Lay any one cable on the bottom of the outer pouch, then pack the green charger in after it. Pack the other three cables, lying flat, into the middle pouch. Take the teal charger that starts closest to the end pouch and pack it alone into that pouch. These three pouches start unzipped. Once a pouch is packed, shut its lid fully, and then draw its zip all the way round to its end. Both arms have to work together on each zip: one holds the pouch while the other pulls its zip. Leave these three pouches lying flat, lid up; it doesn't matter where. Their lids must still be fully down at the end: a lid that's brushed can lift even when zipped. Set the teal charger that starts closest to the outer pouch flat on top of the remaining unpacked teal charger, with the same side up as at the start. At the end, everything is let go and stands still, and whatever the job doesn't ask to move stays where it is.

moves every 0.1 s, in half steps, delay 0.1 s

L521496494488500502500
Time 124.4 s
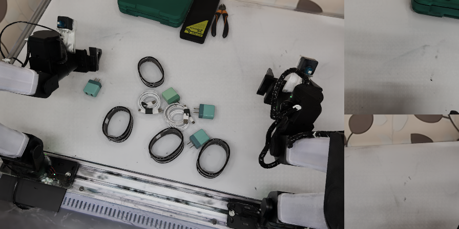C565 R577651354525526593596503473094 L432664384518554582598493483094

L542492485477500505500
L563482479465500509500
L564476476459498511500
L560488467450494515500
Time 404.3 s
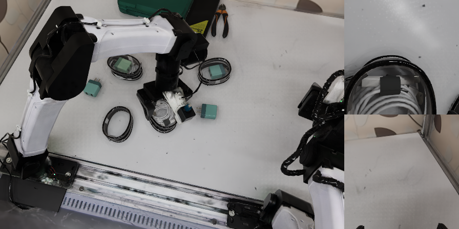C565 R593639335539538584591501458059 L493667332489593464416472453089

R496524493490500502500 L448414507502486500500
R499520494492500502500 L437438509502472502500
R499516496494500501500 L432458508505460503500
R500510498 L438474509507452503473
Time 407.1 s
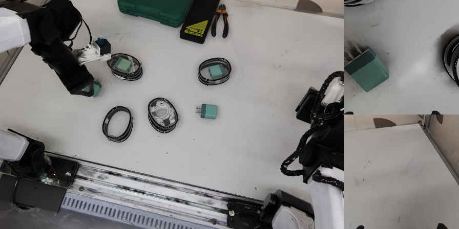C565 R593642334538542582591501458059 L439658347515599502562492422063

L484502520514478499500
L484500520514480499500
L484500522514480499500
L484500522514480499500
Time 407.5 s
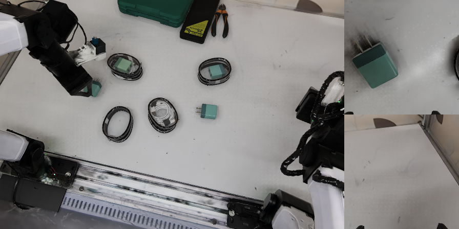C565 R593642334538542582591501458059 L436660348514599504569493428063

L486500521514482499500
L490496519516472499500
L493490518518460500500
L497488517518466500500
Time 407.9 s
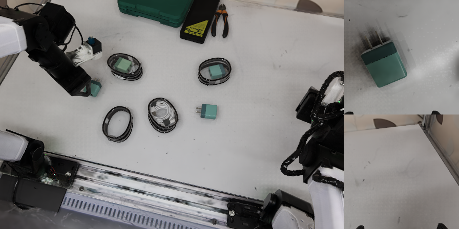C565 R593642334538542582591501458059 L434661348512599507577495437063

L498488519516476499500
L499490516512486499500
L499492515512492498500
L501490514512494498500
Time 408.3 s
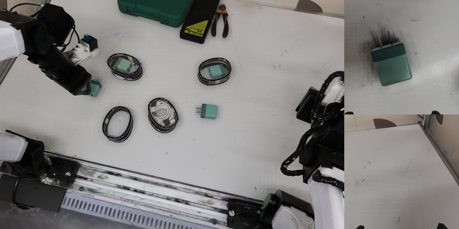C565 R593642334538542582591501458059 L434661349511599510583497444063

L501490512510496498500
L501490512510498500500
L500494508506498501500
L501498506
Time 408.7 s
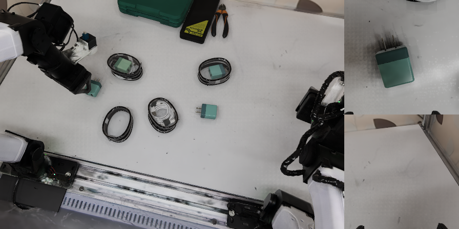C565 R593642334538542582591501458059 L434660350512598514584498445063

L500500500
hold
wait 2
L508512507500490500500
L515526513500476500500
